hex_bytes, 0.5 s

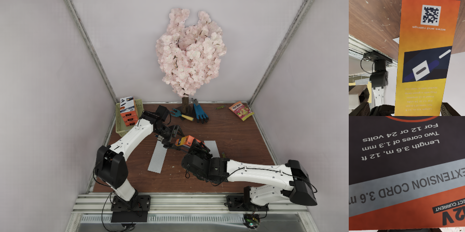R 107 643 354, 2 32 95, -84 -50 19, 39. L 18 675 377, 71 68 -15, 32 -12 94, 77. Camera 887, -2 77 64, 100 2 0

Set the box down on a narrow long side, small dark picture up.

80180E7FF7FB7F980E9CA80380C89D8007F3800285
